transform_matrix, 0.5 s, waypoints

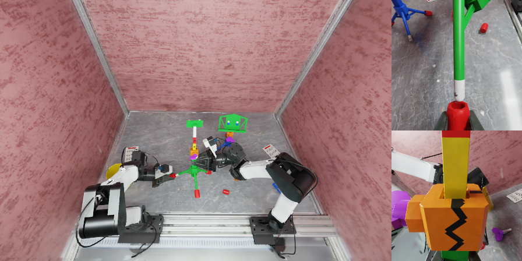R 222 65 220, -13 99 5, 86 14 -49, 20. L 200 177 100, 16 -87 -47, -99 -12 -11, 20. Camera -120 75 863, 63 -2 -78, 0 -100 3
right matrix: 0.491 0.861 -0.134 0.222 0.024 0.140 0.990 0.065 0.871 -0.490 0.048 0.220; gripper: 0.020
left matrix: -0.041 -0.987 0.157 0.200 -0.485 -0.118 -0.866 0.177 0.873 -0.112 -0.474 0.100; gripper: 0.020

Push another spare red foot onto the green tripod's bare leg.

right matrix: 0.491 0.861 -0.136 0.222 0.025 0.142 0.989 0.065 0.871 -0.489 0.048 0.220; gripper: 0.001
left matrix: -0.042 -0.987 0.153 0.199 -0.485 -0.114 -0.867 0.172 0.874 -0.110 -0.474 0.104; gripper: 0.000
